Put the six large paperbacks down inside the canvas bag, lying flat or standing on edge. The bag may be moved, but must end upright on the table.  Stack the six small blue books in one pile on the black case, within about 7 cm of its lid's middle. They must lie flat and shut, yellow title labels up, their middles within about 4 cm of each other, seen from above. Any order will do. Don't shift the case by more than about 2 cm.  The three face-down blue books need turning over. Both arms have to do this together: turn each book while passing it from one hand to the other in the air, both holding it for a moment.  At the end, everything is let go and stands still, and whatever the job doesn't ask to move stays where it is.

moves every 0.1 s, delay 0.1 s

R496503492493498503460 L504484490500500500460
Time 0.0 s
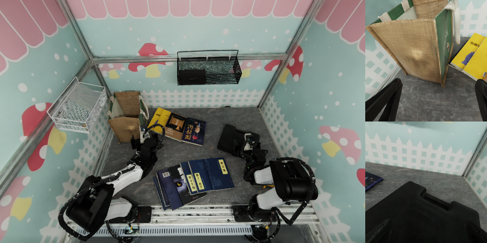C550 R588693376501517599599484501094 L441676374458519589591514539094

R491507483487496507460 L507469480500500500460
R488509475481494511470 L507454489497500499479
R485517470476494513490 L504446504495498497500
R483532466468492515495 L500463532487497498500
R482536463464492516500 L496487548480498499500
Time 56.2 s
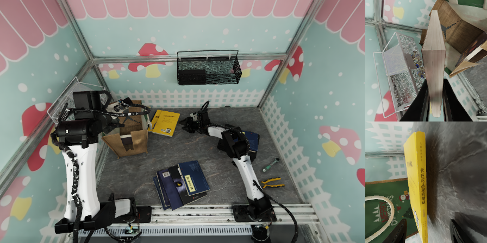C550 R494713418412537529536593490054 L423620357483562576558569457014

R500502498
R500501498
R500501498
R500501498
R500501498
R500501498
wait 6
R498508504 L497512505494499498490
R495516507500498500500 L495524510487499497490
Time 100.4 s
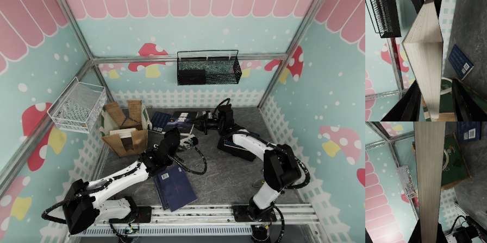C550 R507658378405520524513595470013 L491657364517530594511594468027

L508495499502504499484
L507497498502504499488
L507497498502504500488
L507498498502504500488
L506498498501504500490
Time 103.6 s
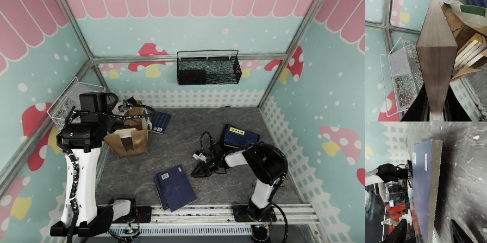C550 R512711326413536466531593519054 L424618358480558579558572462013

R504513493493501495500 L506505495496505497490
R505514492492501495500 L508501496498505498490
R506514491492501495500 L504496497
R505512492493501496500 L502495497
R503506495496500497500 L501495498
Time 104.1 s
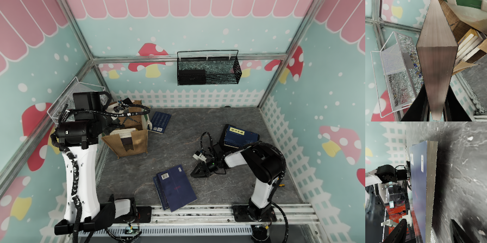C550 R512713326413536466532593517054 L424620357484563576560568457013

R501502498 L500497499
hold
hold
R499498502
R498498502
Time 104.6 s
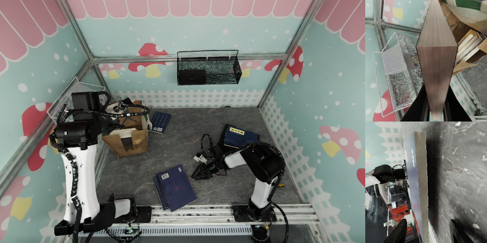C550 R513715324414537465535593513054 L424619356484562577560568457013

R498498502
R498498502
R499499501
hold
hold
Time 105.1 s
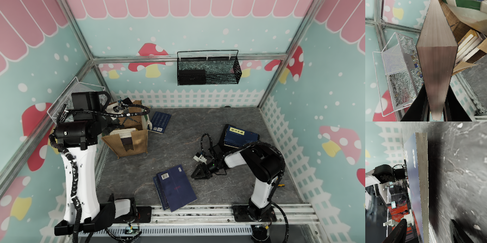C550 R513715325414537465535593514054 L424619356484562577560568457013

R495505498500501501500 L496510509495499500490
R492511495500502500500 L493519518490498500490
R488509492 L491529526485498500490
R486506491498503499500 L489535528483498500490
R486505492498503498500 L487536524482497500490
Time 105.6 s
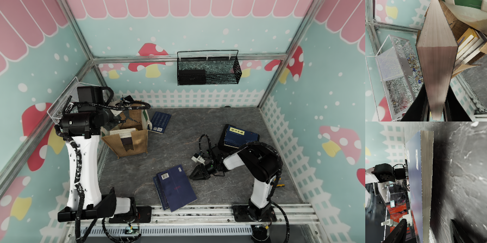C550 R509715323413536465532593517054 L423624363484569571560564452013

R486505493497503497500 L488533521483497500490
R486505493497504497500 L489531519483498501490
R485505493497504497500 L489533518482500502490
R485505493497504498500 L492538514480508509490
R485505494497504498500 L496541510479516515490
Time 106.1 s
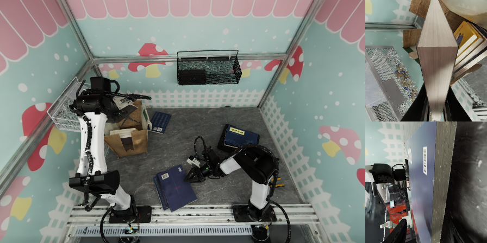C550 R502715320414536465533593517054 L420636375484581556560553440013

R492505497497504498500 L500541505478523520490
R497505499498504498500 L502540503479526523490
R503505502498504498460 L502545504478528522490
R506505502498503498460 L499550507477527520490
R506505501498502498465 L489554511478520510490
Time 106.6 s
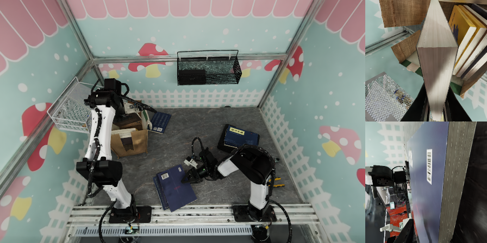C550 R499715319413536466533593516028 L421649380480588543529547417013

R506505500498502498480 L482558512479513501490
R506508499499502497482 L482559509480507494490
R507511499499503496482 L482556506482503491490
R509502500499503495483 L491545502485502492490
R511493501499503495490 L500535500488502494490
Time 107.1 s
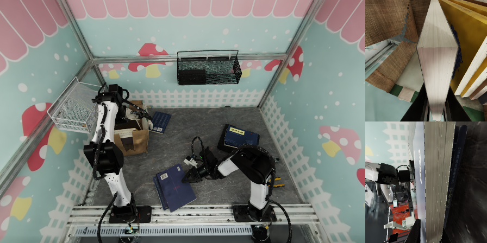C550 R498713319413533464529594515018 L414670388484595526517528406013

R513480501499503495490 L505526494490502495490
R514473501499502495484 L505523489491502496490
R515468503499503495487 L504519486491501497490
R513460506499502496488 L504518484491501498490
R511450514498504499489 L503514483491500498515
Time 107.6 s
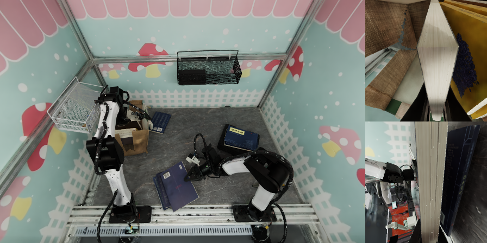C550 R501706319413536466533593515013 L413675391487596524516526405013

R508442522497506503489 L503513483491500498515
R505441535497510507490 L504512482491500498513
R503443543495513509490 L504512481490500498500
R501445549493516510490 L505501479493500498500
R500443552493516512490 L505487479497500499500
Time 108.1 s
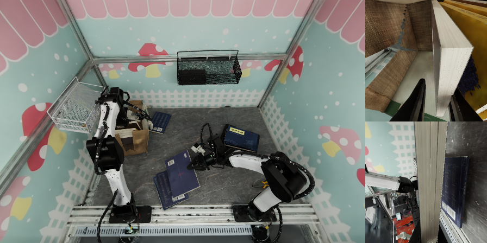C550 R506692331411539478539592503013 L413677391487596523516525405027

R498439554494517513490 L507465476509500501500
R497437557496517514490 L509446472521500503500
R497437559497518513490 L513433468530500504500
R498439560497518513490 L516426473537500505500
R499441560497519512490 L533442474534502502529
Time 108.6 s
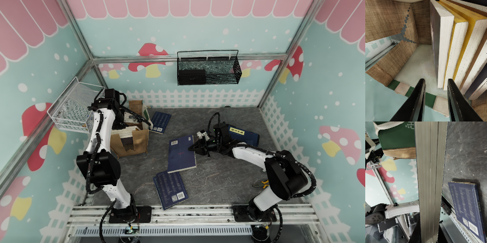C550 R507679351405532497532593484013 L416663379486591539515541410027

R499440561498519512490 L547461473529504499529
R500438561498519512490 L559477471523505496517
R501436561499519512490 L562482470521505495500
R501446544502514511490 L562481468520503494500
R501457526504508509490 L560480467520502493500
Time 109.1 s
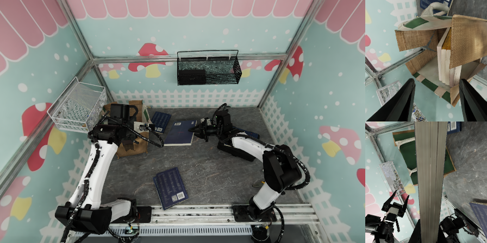C550 R507667373406528519521592467013 L441649363495572569504569428056

R499468511505503508490 L558480467520500492500
R498470506507501507490 L556481467519498492500
R498470506508500507490 L555482468519497491500
R498469505509500507490 L553481470520496491500
R498470505509499507490 L550486479522495490500
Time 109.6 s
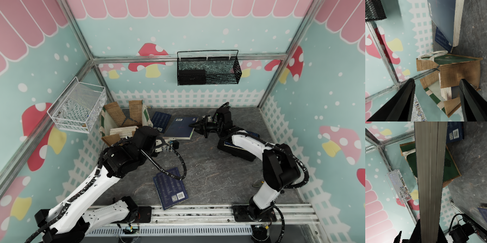C550 R508665377406527523517591463013 L472643345515555582498583444056

R498472504509499506490 L548488488524495488500
R499477502508499505490 L533498511523495488500
R500485500506499503490 L520504528521496488500
R500492499503499502490 L508497528516496489500
R501495498 L504483518512497490500
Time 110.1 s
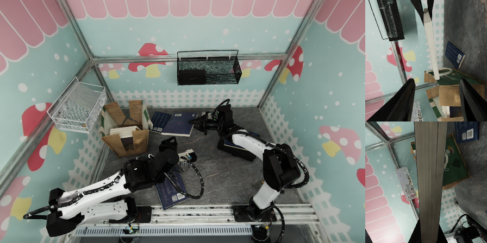C550 R507659378405521525512594469013 L489649341523538590499592461056

R501497498 L505473507509499490500
R501498498 L503479504506499492500
R501499499 L500486503504499495500
R501499499 L499489502503499496500
R501499499 L499492502502499497500
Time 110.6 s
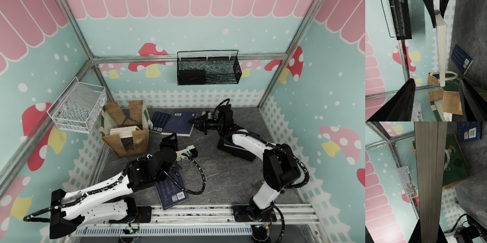C550 R507658378405519524512595470013 L490646345524528593506595470056

R501499499 L498495501502499498500
L498497501
L498499501
L498501501
R500503500 L499502501
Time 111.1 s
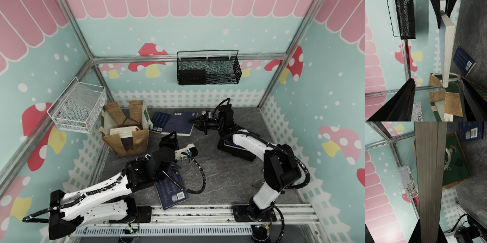C550 R507657378405519524511595470013 L490644346524525594509596472056

R500503500 L499503500
R500503500 L500503500
R500503500 L500503500
R500502500 L500503500
R500502500 L500503500
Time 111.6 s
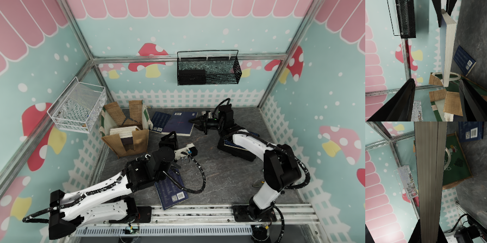C550 R507657378405519524511595470013 L490644346524525594509596472056

R500502500 L500503500
R500502500 L500502500
R500502500
R500502500
R500502500
R500502500 L503508508499499500500
L505516517498498499500
L508522524
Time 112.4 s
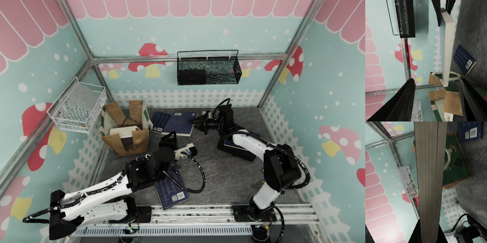C550 R507657378405519524511595470013 L489645347522525594509596472056

L512524526
L514515524499502497500
L515507523500503496500
L515501522501504496500
L515500522501504497500
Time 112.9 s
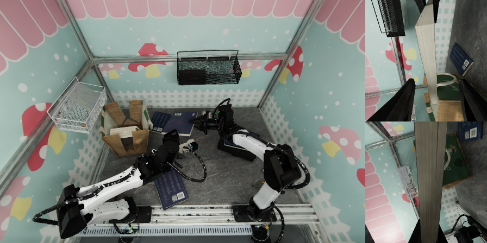C550 R507657378405519524511595470013 L490655357518529594509595469056

L513496515501504497460
L512494508501504497460
L510489502502504496462
R500498500 L509493500501504498483
R499498500 L509495500500504499488
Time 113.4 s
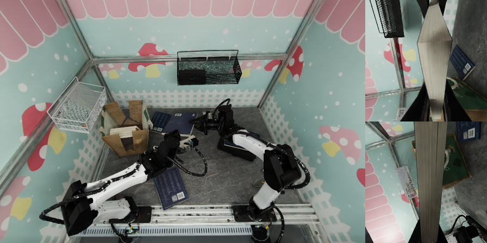C550 R507658378405520524512595470013 L491656362518528594511595470013

L509495499500504500488
L509495499500504500488
L508496499500503500490
L506497499
R500500500500500499533 L505497499
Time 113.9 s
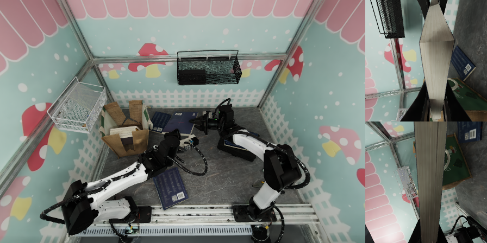C550 R508658379405519525511595470013 L492655363518528594511595470013

R499501500500500499533 L504498499
R499501500500500499524 L503497499
R499503500 L498490501503498496490
R499502500 L497490501503498496490
R499502500 L497490501503498497490
R516499495 L491491502503498497490
R532497491 L484492503502498496490
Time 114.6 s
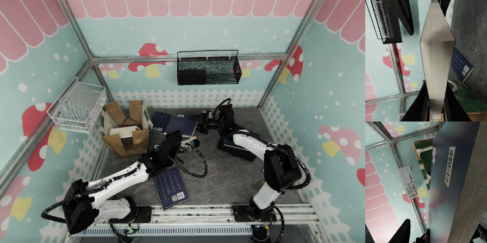C550 R508657378405519525511595470044 L494657362521531593507594467013

R538505478501496498500 L475474504500495495490
R539517469502493497500 L466460505497491495490
R518543455502486495500 L462445505495488494490
R500562447501480493500 L462435503494487492490
R489571442502477492500 L458440499492486492490
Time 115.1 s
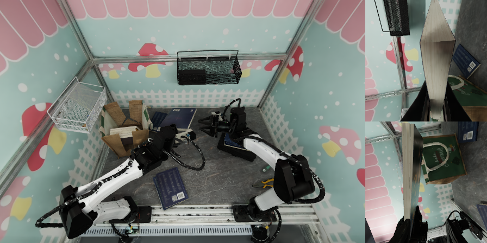C550 R519657370404519522514597479044 L487643364518531593513593467013

R486569440504476492500 L453451498489485493490
R487566440506477493500 L446471496485484495490
R488566440506477493500 L442488496482484496490
R489567440506478493500 L438505492481484497490
R490568441506478492500 L436513489481485496490
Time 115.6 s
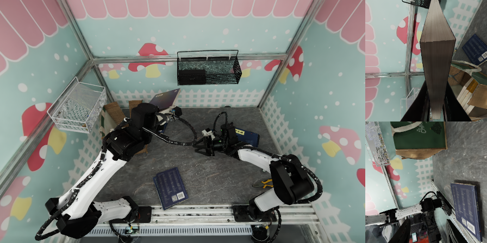C550 R512679348404527497527596494044 L469617364506534594532588466013

R490572442505479492500 L436517487482485495490
R490573444504480492500 L436515485483486493490
R491568456503485494500 L437510484486486492490
R491561470502490495500 L439506483487487491490
R491553483502496497500 L442505483488488490490
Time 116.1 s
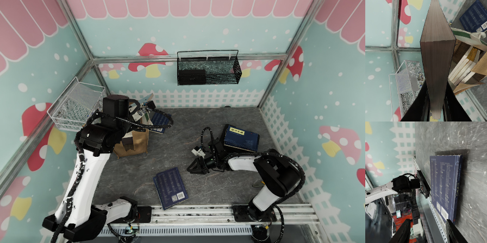C550 R506701327410535474534594509044 L441618361489551585547578459013

R490549489 L444506485487489490490
R495536493 L467510491489495493490
R500523496 L489514496491500496490
R503512498497501499500 L506515499493504497490
R505511496496501498500 L506511499495504498490
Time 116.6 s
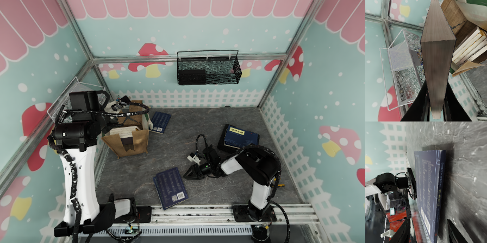C550 R502713324411537473534593515044 L422616356480559578559571462013

R507514494494501497500 L502508501497502499490
R507515494494501496500 L500506501
R507515493494501496500 L500505502
R506511494495500497500 L499505502
R504506497497500498500 L499505501
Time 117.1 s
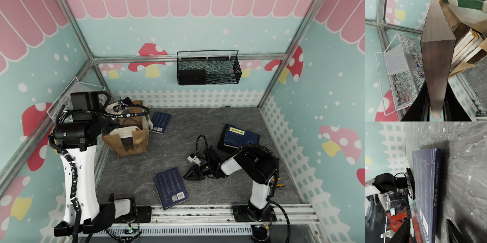C550 R502715323411537473534593513044 L424618356485561578559569458013

R501501499 L499504501
R501500499 L499503500
hold
hold
hold
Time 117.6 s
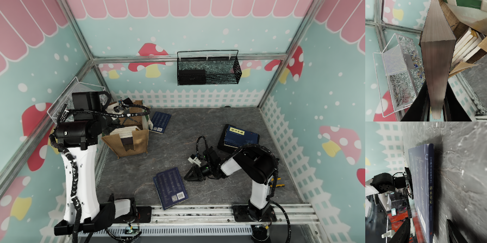C550 R503716323412537472536593512044 L424619356485562577559568456013

hold
hold
hold
R499498501
R499498501
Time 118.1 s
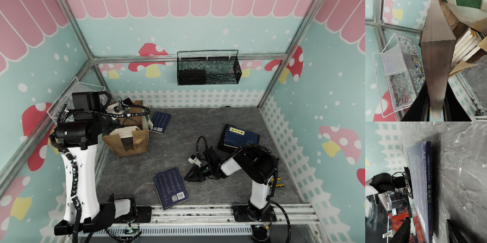C550 R503716322412538472536593511044 L424619356485562577559568456013

R499498501
R499498501
R494504500 L498507509496499500490
R490510499 L495516518491498500490
R484508497 L492523527487497501490
R481505496 L490527530485497501490
R480505493499502498500 L489526526485496502490
R480505495499503497500 L489523522486496502490
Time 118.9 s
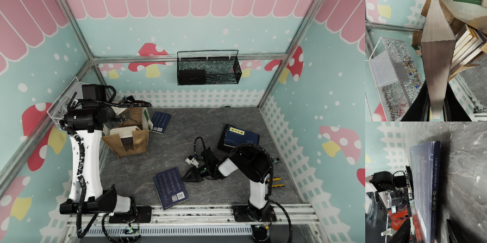C550 R499716321412536470533593513044 L423627366485572568560561448013

R479505497499503498500 L489522520486496502490
R479505498499504498500 L488523521485496503490
R485505500499504498500 L489528519483500506490
R491505501499504498500 L490533517482505509490
R497506504499504498460 L494536511481513514490
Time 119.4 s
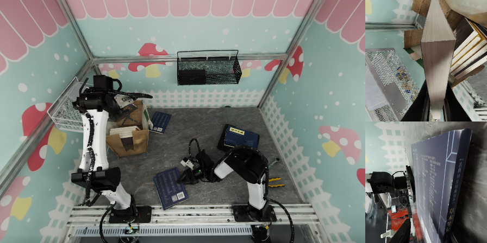C550 R493716318412536469533593513044 L420635377482581556560554441013

R500506504499503498460 L497534506481520518490
R500504503500503498478 L499532505482525521490
R501506502500503497488 L500535506481527522490
R501507502499503497488 L498542511481526518490
R501507502499503497488 L495547515481524514490
